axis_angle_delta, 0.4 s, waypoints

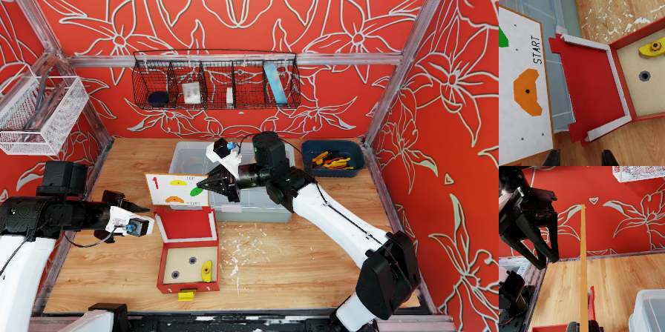R 267 63 342, -4 99 -16, 99 2 -11, 4. L 200 205 298, 39 -55 -74, -79 20 -57, 30. Camera -132 -56 877, 64 1 -76, 0 -100 -1

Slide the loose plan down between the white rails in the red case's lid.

right position: 0.1 0.5 -1.4; rotation: 0.37 -0.22 0.90 1.5; gripper: 0.0
left position: 0.0 0.0 -0.1; rotation: 0.04 0.97 0.24 0.2; gripper: 3.0
